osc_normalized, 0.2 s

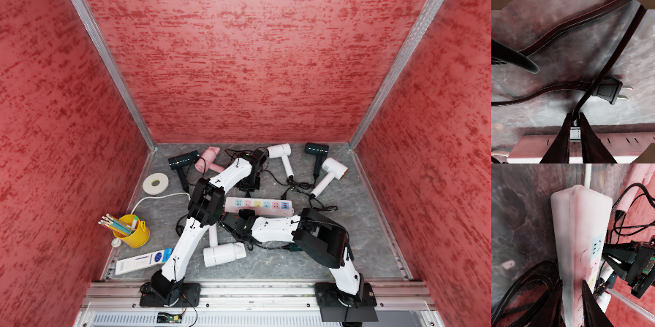R 299 34 30, 74 -7 -67, 67 -3 74, 27. L 424 30 17, 6 0 -100, -11 -99 -1, 15. Camera -90 44 877, 62 0 -78, 0 -100 0

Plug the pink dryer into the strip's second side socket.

[-0.004, 0.002, -0.004, 0.000, 0.000, 0.000, 0.45, -0.009, 0.002, -0.006, 0.000, 0.000, 0.000, 1.00]
